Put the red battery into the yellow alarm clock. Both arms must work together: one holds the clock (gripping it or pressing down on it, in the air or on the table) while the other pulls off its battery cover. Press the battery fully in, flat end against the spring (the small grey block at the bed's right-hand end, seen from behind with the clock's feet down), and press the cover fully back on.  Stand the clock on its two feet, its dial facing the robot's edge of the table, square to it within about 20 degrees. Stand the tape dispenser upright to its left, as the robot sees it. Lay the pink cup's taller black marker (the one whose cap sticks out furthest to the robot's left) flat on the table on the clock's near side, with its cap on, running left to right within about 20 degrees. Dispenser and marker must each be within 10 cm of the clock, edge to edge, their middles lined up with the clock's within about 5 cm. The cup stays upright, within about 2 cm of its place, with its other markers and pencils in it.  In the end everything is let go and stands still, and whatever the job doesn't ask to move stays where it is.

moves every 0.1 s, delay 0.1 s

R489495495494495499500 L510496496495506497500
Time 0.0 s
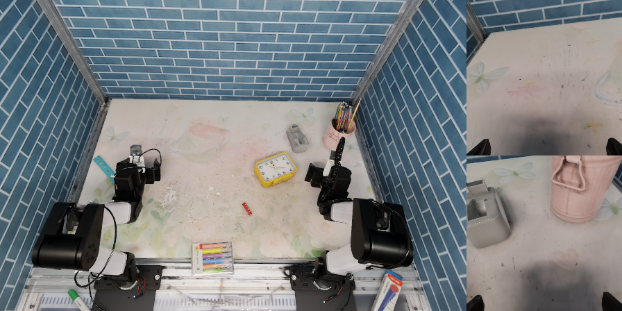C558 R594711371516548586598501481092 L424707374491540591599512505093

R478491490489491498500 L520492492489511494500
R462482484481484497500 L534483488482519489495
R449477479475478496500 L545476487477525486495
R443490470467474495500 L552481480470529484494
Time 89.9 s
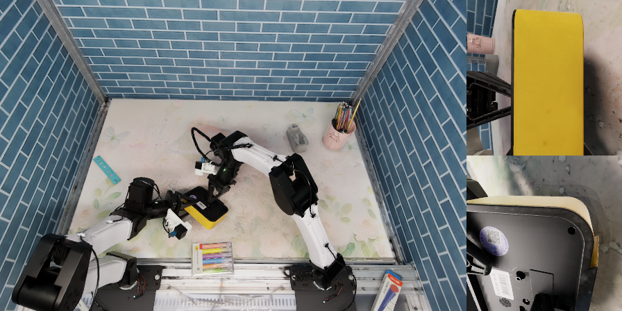C558 R486710336453569445546573551000 L473712332583549527467582454041

R538478535503502497514 L500489499
R552480542506507493506 L500478499
R561484538514514487500 L501465501
R563482534522520483500 L503453504503501500490
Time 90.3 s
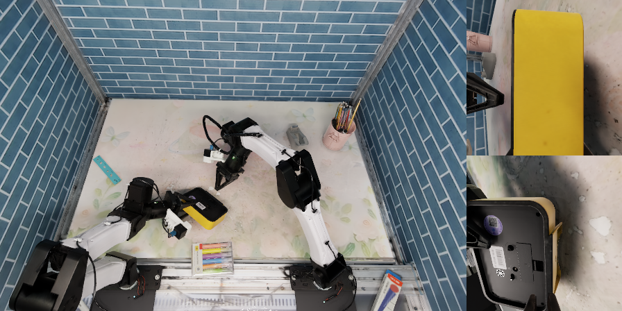C558 R498708348451572450553570549002 L472710330581552526466578448041

R561476532529524481507 L515448518498498502490
R557470540536527481507 L525448528493494504490
R555474547538529481508 L533460536485491506490
R558481549536531480500 L533473540481486508490
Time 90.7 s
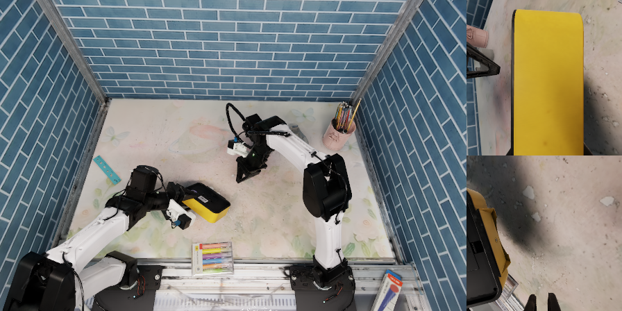C558 R515701353458589481574546549010 L478699335576561522464568437041

R563484552535533479506 L533481542479484509490
R565482553536534479500 L533482542479483509490
R565477553537534479506 L535479544479483508490
R566473552538534479505 L535477543479483507490
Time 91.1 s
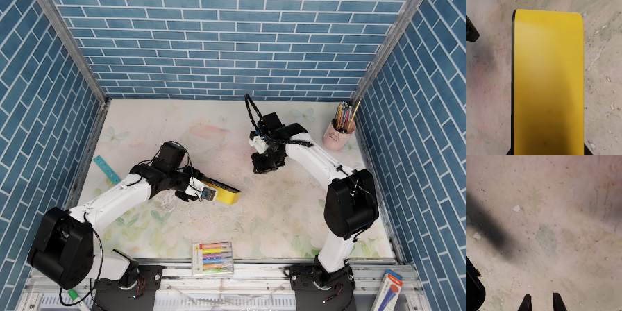C558 R532701362477596515593517534017 L487699346562578512469539413041

R567470553539535479507 L536478541478483507490
R569468551539535479500 L536479538477483507490
R570466551540536479506 L536481535476484507490
R572462550541536479500 L535482532475485507490
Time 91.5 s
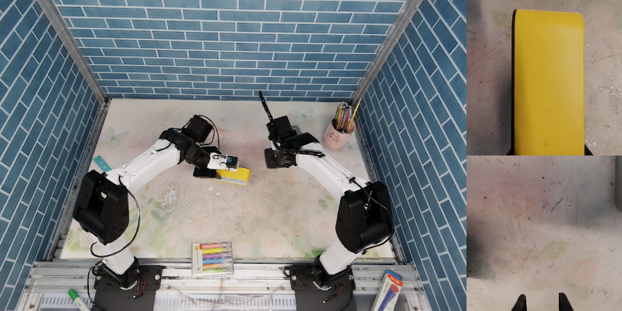C558 R549699372505590544599491509025 L499696359550587501485510402041

R573459549542536479506 L532490526476486507490
R573455547543536479500 L528497520477488506490
R573452545544537479506 L516508506484493504490
R573452543544537479500 L507514496491498501490
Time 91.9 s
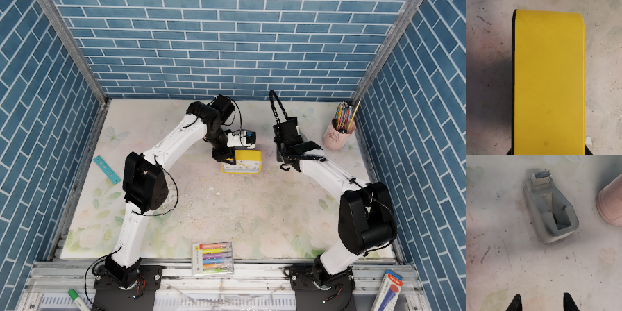C558 R567695383536569563593473476033 L509698370542590489502487401041

R570459541539534481505 L502506490496502498490
R568467537534530483500 L506494497502504495490
R556473532526522488500 L512481505507505492490
R546477527519515492500 L513480507508505491490
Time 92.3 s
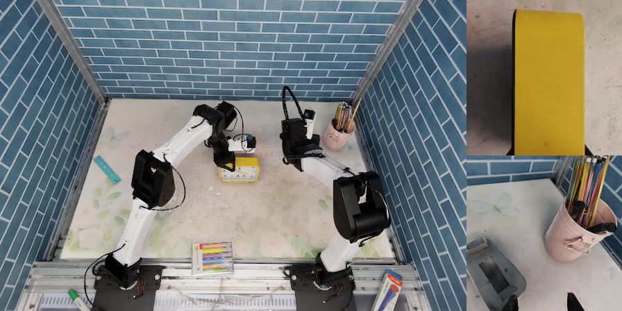C558 R585692395561544565579470446037 L506705366537591480506476403041

R530476517515510495500 L513480507508505491490
R519475511512507496500 L513480508508505491490
R512473507511506497500 L512480507508505491490
R511475504509506497500 L511481505507504492490
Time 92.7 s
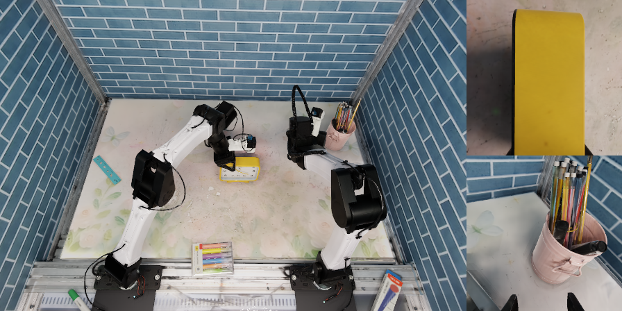C558 R590692398564539566576471443037 L507704367538591481505478403041

R511477503508507497500 L509482504506503493490
R511478503508507497500 L506485502504502495490
R510480502507506498500 L503491501502501497490
R508485501505504499500 L501498500
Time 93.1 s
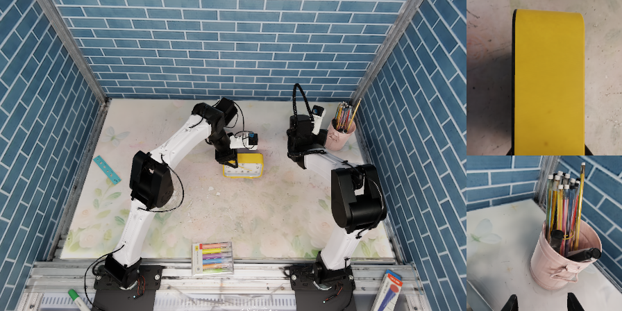C558 R591689399567535565574472439037 L509699367543589485500483401041

R506492500503503499500 L499502500
R502495499 L499503500
R500496500 L499503500
R499498500 L499503500
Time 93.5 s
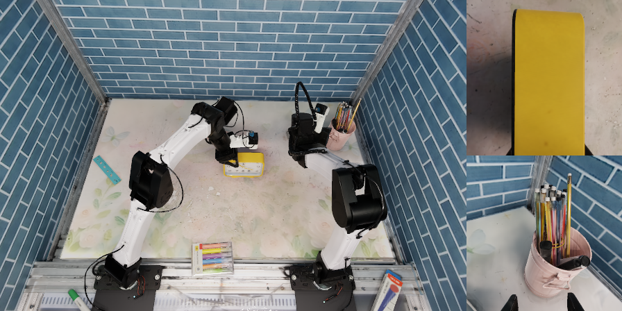C558 R593687399570533564572473436037 L509699368544589485500483401041

R498498500 L499503500
R498499500 L499503500
L499503500
L499503500
L499503500
L499508500
L499513500
L499517500
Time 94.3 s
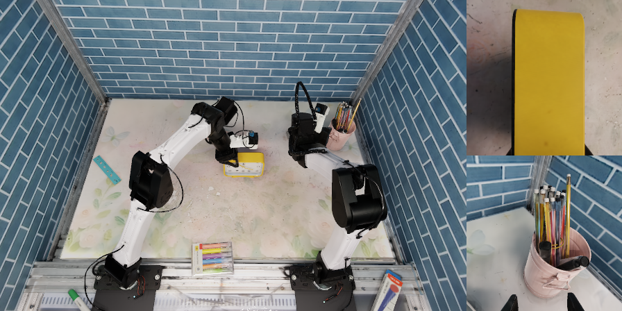C558 R593687399570533564572473436037 L509701368544589485500483401041

L499517500
L499513501
L500511501
L500507501
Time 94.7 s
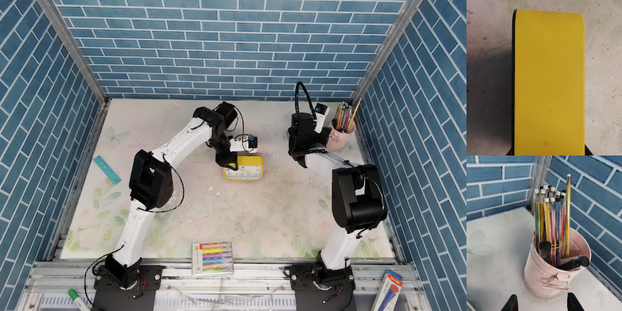C558 R593687399570533564572473436037 L509706367543589484500482402041

hold
hold
L498501500
L498501499500500501524
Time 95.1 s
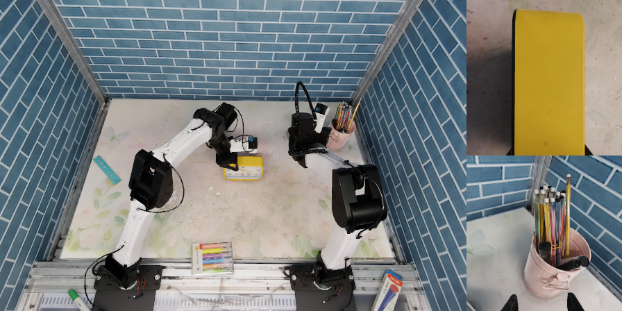C558 R593687399570532564572473436037 L509706368544589485500483402041

L498501500500500501524
L499501499500500501522
L498502499
L498502498
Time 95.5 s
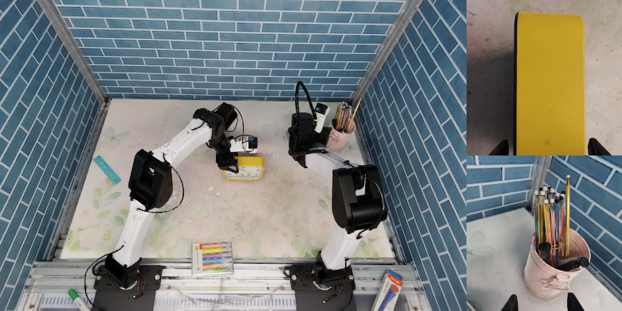C558 R593687399570532564572473436037 L510706368544589485500483401063

L497503498
L497503498
L498502499
L493491501
L488481503
L484469505
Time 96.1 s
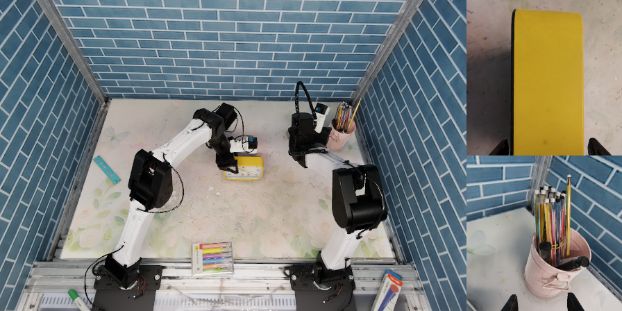C558 R593687399569533564572473436037 L509705367543589484500482402063

L481461507
L470463502501497501500
L461469494500495503500
L450478483500491505500
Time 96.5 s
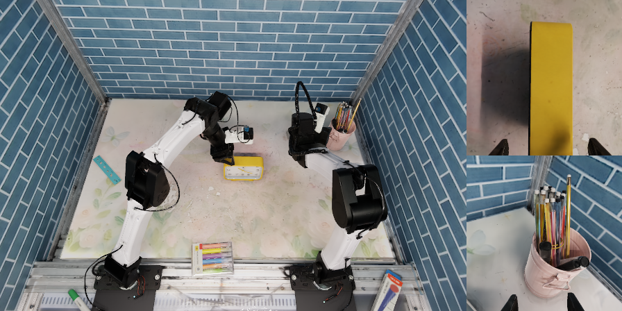C558 R593687399569533564572473436037 L502693369545589488503485401063

L444483479503488506500
L440489480505485507500
L442490487508483506500
L443492491509482506500
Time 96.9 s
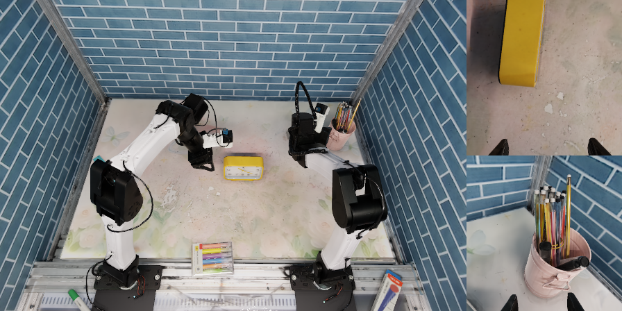C558 R593687399569533564572473436037 L483686358541591494516486402063

L443496491507481507500
L442498490505481509500
L441500489503481510500
L439503487501481511500
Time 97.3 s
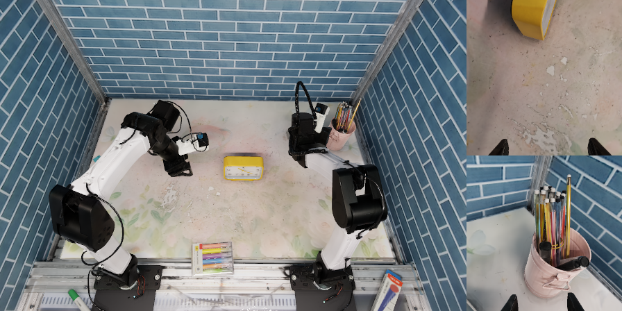C558 R593687399569533564572473436037 L465683352536593507535493406063

L438505484499481512500
L437508481495482513500
L436510478492482514500
L435513476489482515500
